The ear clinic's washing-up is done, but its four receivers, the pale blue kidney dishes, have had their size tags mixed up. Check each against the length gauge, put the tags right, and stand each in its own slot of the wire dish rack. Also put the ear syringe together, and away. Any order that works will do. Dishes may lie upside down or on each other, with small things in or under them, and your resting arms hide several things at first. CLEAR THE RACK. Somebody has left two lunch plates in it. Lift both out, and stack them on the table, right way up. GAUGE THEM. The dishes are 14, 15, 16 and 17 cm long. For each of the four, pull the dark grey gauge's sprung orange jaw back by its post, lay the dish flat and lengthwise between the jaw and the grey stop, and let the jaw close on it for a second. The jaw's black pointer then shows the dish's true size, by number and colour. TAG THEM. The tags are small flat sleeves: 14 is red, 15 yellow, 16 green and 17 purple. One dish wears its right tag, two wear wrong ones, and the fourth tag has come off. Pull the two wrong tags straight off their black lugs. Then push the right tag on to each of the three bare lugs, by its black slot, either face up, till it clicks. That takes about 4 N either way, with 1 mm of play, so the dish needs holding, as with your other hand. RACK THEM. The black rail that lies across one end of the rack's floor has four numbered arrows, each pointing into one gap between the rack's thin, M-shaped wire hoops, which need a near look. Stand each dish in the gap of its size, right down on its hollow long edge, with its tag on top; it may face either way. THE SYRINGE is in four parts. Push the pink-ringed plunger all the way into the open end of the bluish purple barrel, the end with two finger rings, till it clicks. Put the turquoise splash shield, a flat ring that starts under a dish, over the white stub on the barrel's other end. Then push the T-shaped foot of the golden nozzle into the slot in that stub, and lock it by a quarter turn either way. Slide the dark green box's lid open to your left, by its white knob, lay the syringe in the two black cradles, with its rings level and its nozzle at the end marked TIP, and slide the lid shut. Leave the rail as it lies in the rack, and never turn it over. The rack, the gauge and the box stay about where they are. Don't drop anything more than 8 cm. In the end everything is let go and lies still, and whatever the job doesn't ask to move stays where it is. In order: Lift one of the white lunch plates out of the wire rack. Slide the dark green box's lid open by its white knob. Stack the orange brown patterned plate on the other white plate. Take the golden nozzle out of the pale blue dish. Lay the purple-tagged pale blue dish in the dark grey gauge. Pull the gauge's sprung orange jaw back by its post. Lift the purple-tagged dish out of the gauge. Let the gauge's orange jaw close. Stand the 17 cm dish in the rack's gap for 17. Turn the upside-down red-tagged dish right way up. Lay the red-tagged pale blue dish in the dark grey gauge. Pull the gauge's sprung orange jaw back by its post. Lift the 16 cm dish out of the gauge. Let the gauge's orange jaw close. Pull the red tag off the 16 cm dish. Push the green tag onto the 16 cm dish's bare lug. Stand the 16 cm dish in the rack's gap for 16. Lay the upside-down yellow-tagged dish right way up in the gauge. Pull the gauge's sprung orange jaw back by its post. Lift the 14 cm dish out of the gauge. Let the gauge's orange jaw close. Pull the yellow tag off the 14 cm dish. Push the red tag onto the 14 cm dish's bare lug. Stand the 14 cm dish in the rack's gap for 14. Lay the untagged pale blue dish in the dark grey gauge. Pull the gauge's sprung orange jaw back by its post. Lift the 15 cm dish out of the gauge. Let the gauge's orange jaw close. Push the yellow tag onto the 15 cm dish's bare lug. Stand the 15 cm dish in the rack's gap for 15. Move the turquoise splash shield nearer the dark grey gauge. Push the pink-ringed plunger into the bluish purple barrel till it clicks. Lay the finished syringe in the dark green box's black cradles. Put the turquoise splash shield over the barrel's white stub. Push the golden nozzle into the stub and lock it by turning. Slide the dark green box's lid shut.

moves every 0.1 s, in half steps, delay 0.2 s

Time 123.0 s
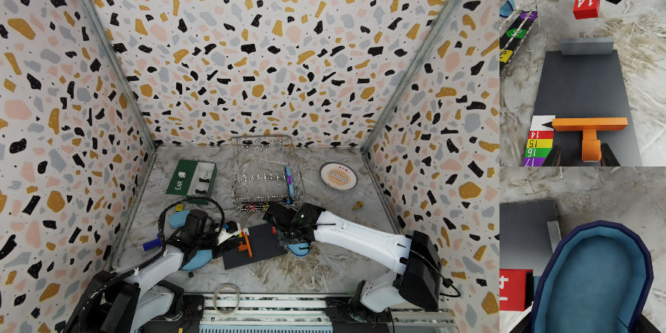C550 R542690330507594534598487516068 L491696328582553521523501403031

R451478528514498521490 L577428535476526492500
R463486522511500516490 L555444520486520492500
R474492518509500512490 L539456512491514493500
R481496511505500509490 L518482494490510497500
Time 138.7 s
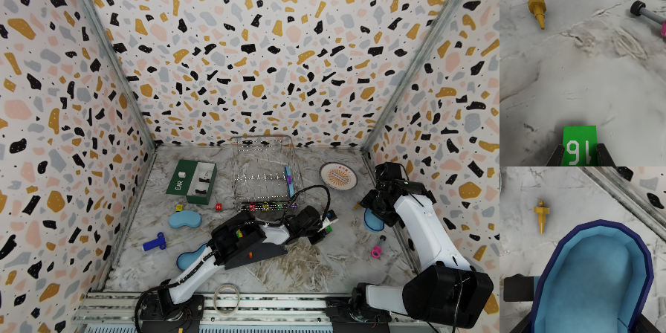C550 R615677341529591528573498432068 L577713344580555523529498404024

R341526440488380503490 L351422450497436485490
R341528457495382504490 L347432449498436486490
R342528468500382503490 L341440447501438486490
R339526476506382505490 L336444446502438484490
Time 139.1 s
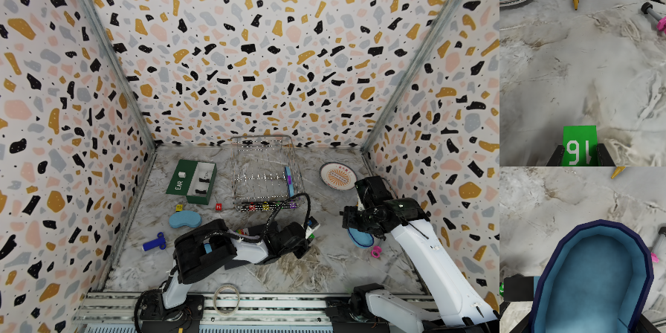C550 R590675331506593535599498488068 L555703331572556541553494415024

R334540502514382508490 L331452447505438484490
R328556526520380510490 L322464448507436488490
R336572548523388510490 L362480476505448494490
R339574560527392514490 L399494503502460501490
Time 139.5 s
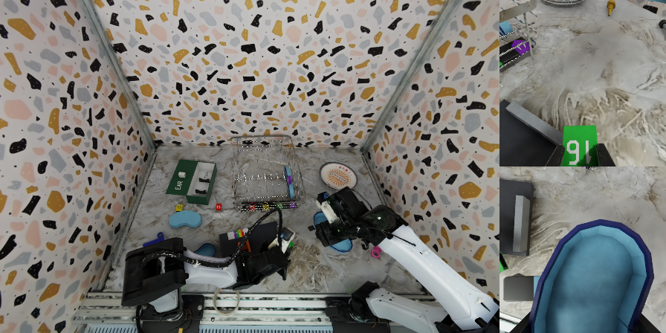C550 R564679329483593532588499548068 L533694319564549559572490431024

R388560542517426511490 L452506529501478506490
R433550521505456506490 L487516530500496510490
R468528505504478505490 L494512524501502508490
R483514499502488504490 L500510513499504507490
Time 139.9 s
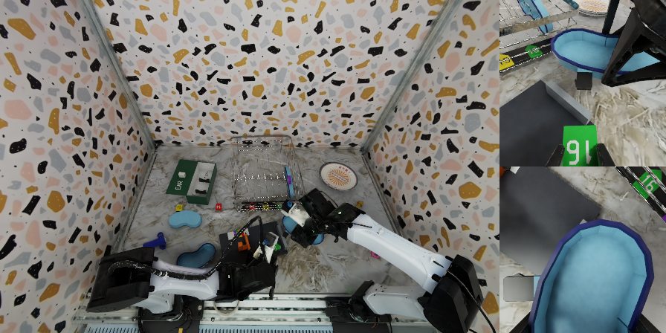C550 R545693336470592524558498582068 L523690316557546568580486442024

R488508496502492504490 L502498504
R489508494502494504490 L500494503
R489508494501494506490 L499494504
R492508494501494506490 L496494505
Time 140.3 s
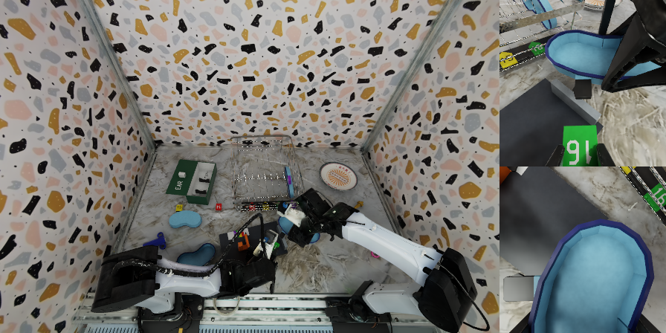C550 R542694337469592523553497584068 L522692318556548568580488442024

R494506495 L496494505
R495502496 L498494503
R496498499 L499494502
L500494500
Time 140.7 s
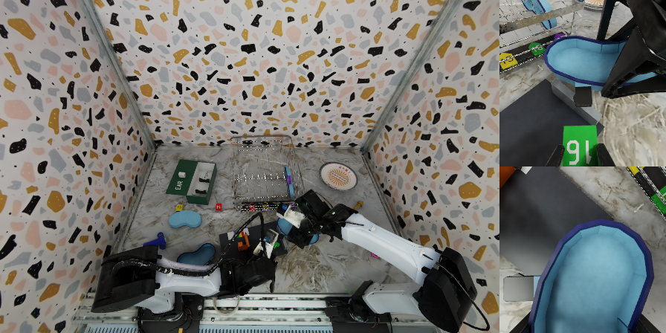C550 R542696337467592522552498586068 L522692319556548567580489441024

L498494499
hold
hold
L497504500
